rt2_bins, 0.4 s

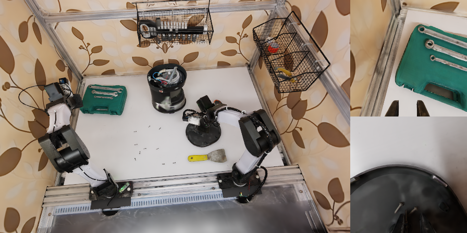R 286 -145 27, 18 28 -94, 95 -31 9, 17. L 424 474 174, 69 13 -71, 18 -98 -1, 19. Camera -190 -1 956, 52 -2 -86, -8 -100 -2

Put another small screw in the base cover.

0 128 128 130 127 128 128 205 128 128 128 128 128 128 204
